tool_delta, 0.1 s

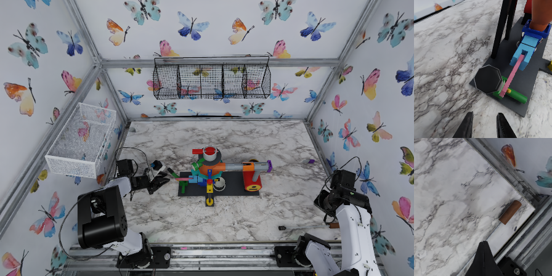R 472 761 264, 34 92 20, 67 -9 -74, 0. L -192 798 416, 74 50 44, 52 -1 -86, 29. Camera 881, 0 77 63, 100 0 0

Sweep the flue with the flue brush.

R507517523495500527500 L500500500500500500501
